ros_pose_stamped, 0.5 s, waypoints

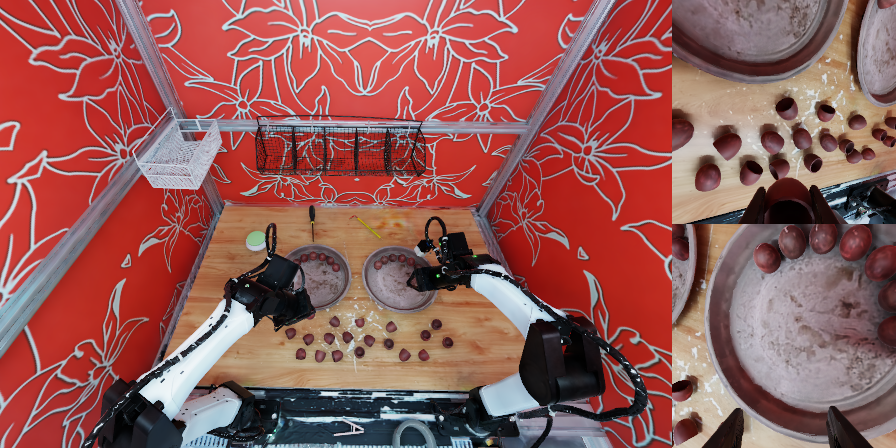R 338 -193 106, 30 40 -86, 30 -90 -32, 51. L 218 136 149, 22 -45 -87, 20 -85 49, 29. Camera -92 60 861, 66 0 -75, 1 -100 1
right_pose: {position: {x: 0.3380, y: -0.1927, z: 0.1064}, orientation: {x: -0.958, y: -0.121, z: -0.182, w: 0.188}}
right_gripper: {position: 0.0510}
left_pose: {position: {x: 0.2177, y: 0.1358, z: 0.1490}, orientation: {x: 0.958, y: 0.126, z: 0.082, w: 0.243}}
left_gripper: {position: 0.0290}

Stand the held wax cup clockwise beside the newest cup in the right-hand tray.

right_pose: {position: {x: 0.3051, y: -0.1392, z: 0.1577}, orientation: {x: -0.893, y: -0.162, z: -0.292, w: 0.302}}
right_gripper: {position: 0.0524}
left_pose: {position: {x: 0.2517, y: 0.0565, z: 0.1922}, orientation: {x: 0.916, y: 0.127, z: -0.006, w: 0.380}}
left_gripper: {position: 0.0231}
